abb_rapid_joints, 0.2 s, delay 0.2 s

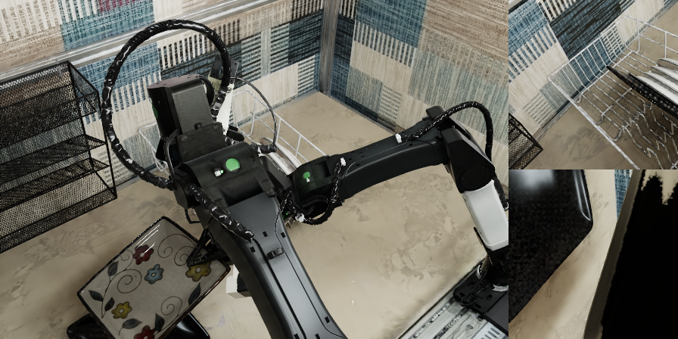R joints 56 120 98 -10 -9 -101, 320 212 179, 33 78 -53, 14 52 84, 12. L joints -10 72 102 -55 26 32, 318 179 449, 72 -57 -40, -68 -67 -30, 37. Camera -191 520 910, 57 -49 -66, -65 -76 1
T_ROB_R: MoveAbsJ [56.2,120.3,97.8,-9.6,-9.1,-101.2], vmax, fine, tool0;
T_ROB_R: g_MoveTo 11.7;
T_ROB_L: MoveAbsJ [-9.7,72.4,102.1,-54.8,26.0,31.5], vmax, fine, tool0;
T_ROB_L: g_MoveTo 36.7;

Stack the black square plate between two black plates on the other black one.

T_ROB_R: MoveAbsJ [58.4,125.2,94.4,7.1,-2.0,-100.5], vmax, fine, tool0;
T_ROB_R: g_MoveTo 0.0;
T_ROB_L: MoveAbsJ [-13.6,78.3,105.5,-61.8,21.5,15.1], vmax, fine, tool0;
T_ROB_L: g_MoveTo 35.7;
